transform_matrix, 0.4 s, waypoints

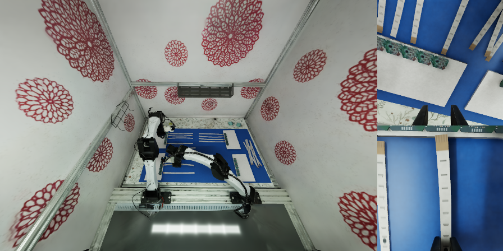R 226 193 27, 0 28 -96, 100 2 0, 8. L 432 311 124, 0 1 -100, -94 -33 0, 23. Camera -94 83 881, 65 0 -76, 0 -100 0
right matrix: -0.021 1.000 -0.005 0.226 0.960 0.021 0.279 0.193 0.279 0.001 -0.960 0.027; gripper: 0.008
left matrix: 0.332 -0.943 -0.002 0.432 -0.943 -0.332 0.008 0.311 -0.008 0.000 -1.000 0.124; gripper: 0.023

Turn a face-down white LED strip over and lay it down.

right matrix: -0.021 1.000 -0.005 0.226 0.963 0.021 0.270 0.193 0.270 0.001 -0.963 0.026; gripper: 0.023
left matrix: 0.334 -0.943 -0.002 0.432 -0.943 -0.334 0.007 0.311 -0.007 -0.001 -1.000 0.124
